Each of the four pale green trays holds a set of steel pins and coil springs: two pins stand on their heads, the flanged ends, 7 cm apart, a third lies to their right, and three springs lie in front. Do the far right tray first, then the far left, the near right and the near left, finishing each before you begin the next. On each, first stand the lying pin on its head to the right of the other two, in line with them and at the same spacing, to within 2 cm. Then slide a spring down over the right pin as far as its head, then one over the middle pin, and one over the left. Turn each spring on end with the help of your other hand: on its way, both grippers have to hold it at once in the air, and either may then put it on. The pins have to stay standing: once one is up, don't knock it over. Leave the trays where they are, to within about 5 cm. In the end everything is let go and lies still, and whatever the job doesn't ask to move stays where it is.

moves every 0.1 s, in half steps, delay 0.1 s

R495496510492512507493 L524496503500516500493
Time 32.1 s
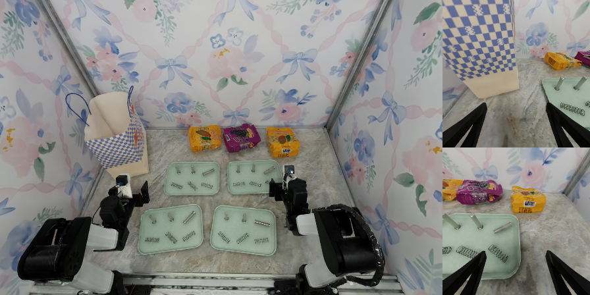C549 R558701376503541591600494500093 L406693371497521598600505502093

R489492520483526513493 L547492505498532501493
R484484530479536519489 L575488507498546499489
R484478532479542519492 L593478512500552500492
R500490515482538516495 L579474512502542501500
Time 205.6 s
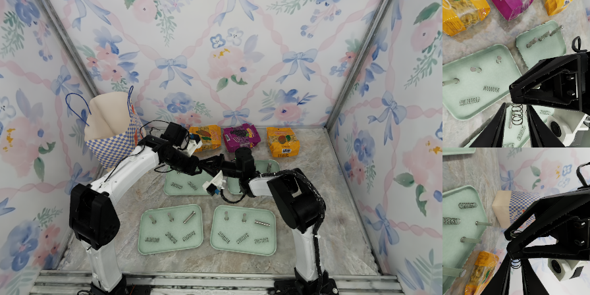C549 R471678382404508528491401496016 L471681375545587522583469454032

R501508498
R501508498457504509490 L498492501
R501508498416506521490 L496484501
R501508498384508531490 L495472506
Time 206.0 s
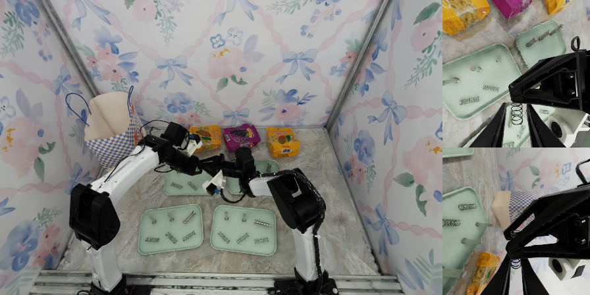C549 R471678382404508528493400504016 L471680375545587521583468454032

R502508499367510536490 L493468511
R501508498359510538490 L493472519
R501508498361510538490 L494482521
R502508499392508528490 L494496514
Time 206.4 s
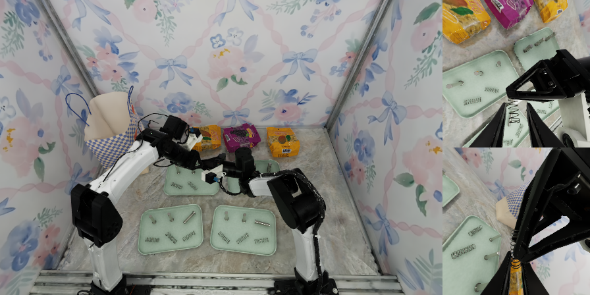C549 R471678382404508528510419558016 L472674377546586523583468453032

R502508499399508526490 L491502513
R501508498407506524490 L491504513
R501506498407506524490 L493502519
R501506498428504517490 L492502515
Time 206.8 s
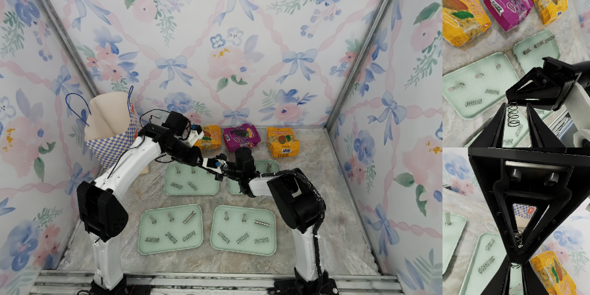C549 R471678382404508528522457587016 L473673379545587521583468454032

R502506499417506523490 L492506515
R502506499404508527490 L490508516
R502504499411506525490 L490506516
R502504499438504516490 L491506513
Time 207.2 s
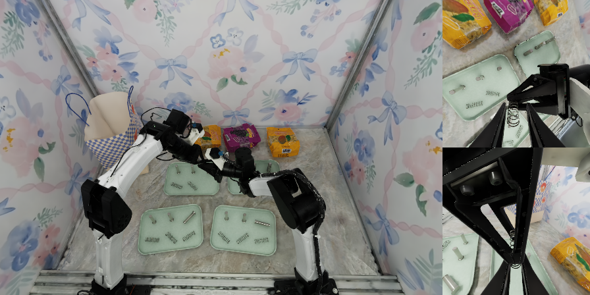C549 R471679382404509528528496596016 L474673381545587521583468454032

R501504498465502508490 L491506511
R502504499480502504490 L492504509
R502504499490502501490 L492504507
R502504499494500500490 L491504505
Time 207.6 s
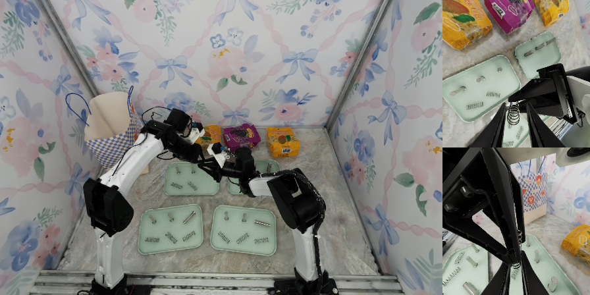C549 R471679382404509528529516594016 L474674382545587521583468454032

R502504499 L491504505
R501504498 L491504505
L491504505
L495504504
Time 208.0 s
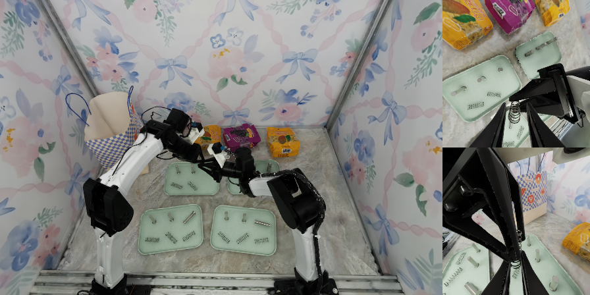C549 R472679382404509528529518594016 L473674383545587521583468454032

L499504502
L500502500
hold
hold
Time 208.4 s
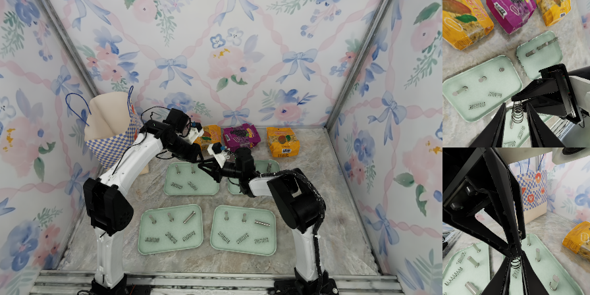C549 R472680382404510528529518594016 L473674383545587521583469454032

hold
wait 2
L500500500500500500467
L500500500500500500467
L500500500500500500484
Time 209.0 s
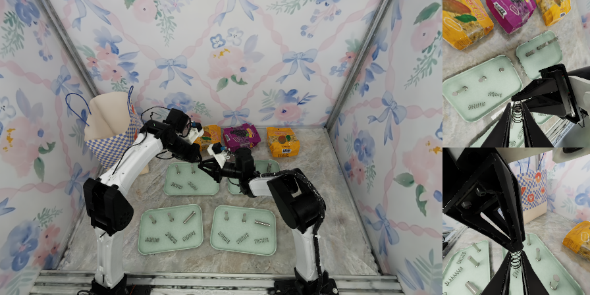C549 R472680382404510528529518594016 L473674383545587521583469454017

L500500500500500500484
L500500500500500500484
R504498501500500500515
R506498500500500500515
R533500492502500499513
R559500487503500497500
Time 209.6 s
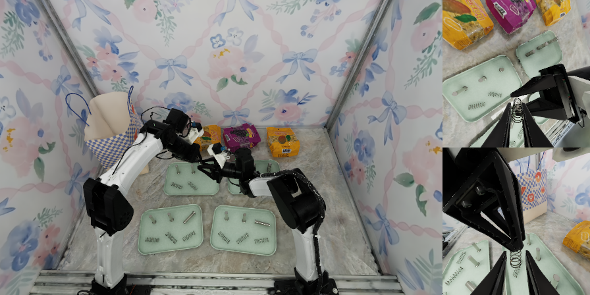C549 R472681381405510528529519594030 L473674383545587521583468454016

R580494480510498491500 L496508516497490497490
R591480483519496486500 L492516530494480495490
R578478481521494485500 L491522538492476494490
R562490477520490482500 L490530557491470492490
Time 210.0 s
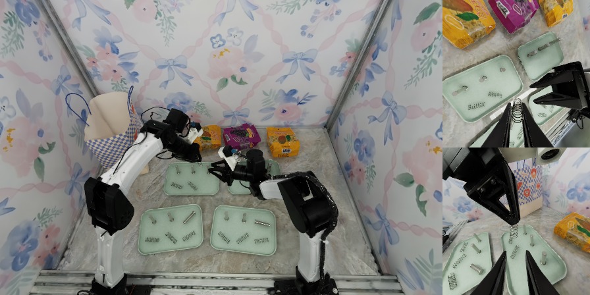C549 R484681379406515531533516593030 L472676385544587520584467458016

R551504474515488479500 L488534572491468492490
R547512475512490478500 L488536579491468492490
R531510478508490485500 L490546570491468492490
R518508484506492492500 L492550550489470493490
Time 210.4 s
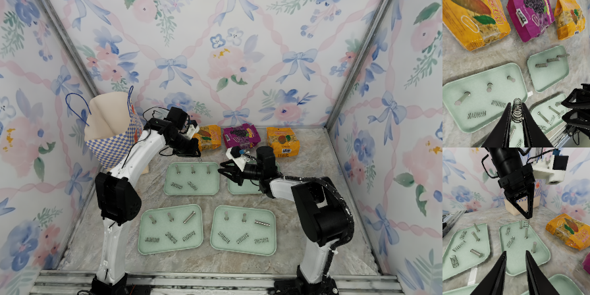C549 R493680377407521530532505595030 L470682396543587523589463471016

R507506488503492495500 L496546537490474495490
R503504489499494498500 L501534537496476493490
R502500493 L500522534498480494490
R502494493 L499518525501480496490
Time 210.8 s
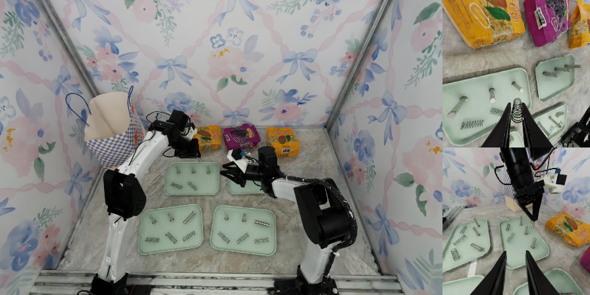C549 R494681376407524529530503595030 L469690400542588522590460484016

R501494496 L501518518499482496490
R501494498 L504522513499482496490
R502492499 L502524508498482499490
R501494502 L502526506498482499490
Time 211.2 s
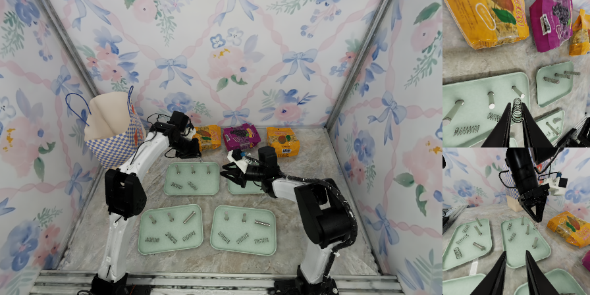C549 R494682375407524527529503596030 L469693402543587524590458491016

R501494502 L502516508499482498490
L501510510501484498490
L501498510504486499490
L500492508504490499490
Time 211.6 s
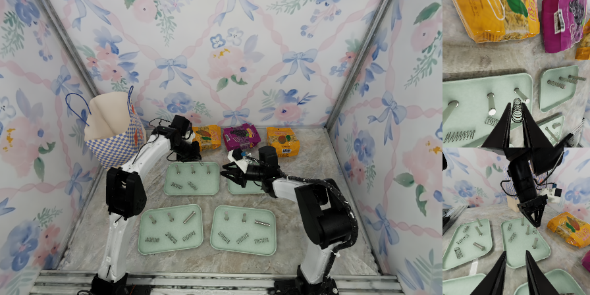C549 R494681375407523527528503596030 L469698402542588523590457498016

L500490506504492501490
L499488504504494501490
L499488504504496501490
L499488504504496501490
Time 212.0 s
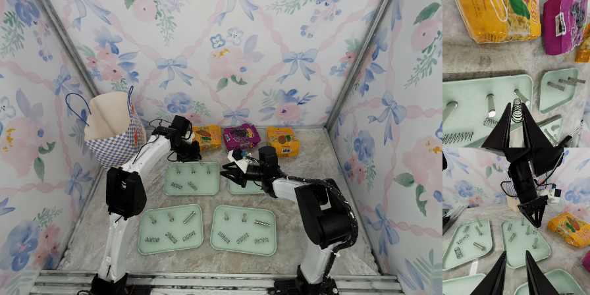C549 R494681375407523527528503596030 L469698403542588524590457500016

L501490502
L500490500
L502486499
L502480501
